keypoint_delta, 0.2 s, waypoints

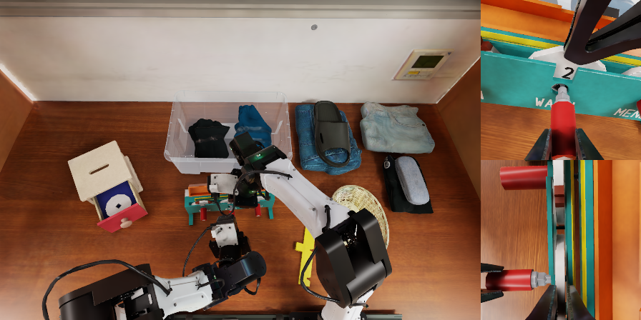R -17 716 258, -37 93 -4, -7 2 100, 5. L -18 749 199, 1 40 92, 97 -23 9, 16. Camera 820, 1 88 47, 100 -1 0

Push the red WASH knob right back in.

R499498500498500505499500494 L499502506482504499512496502
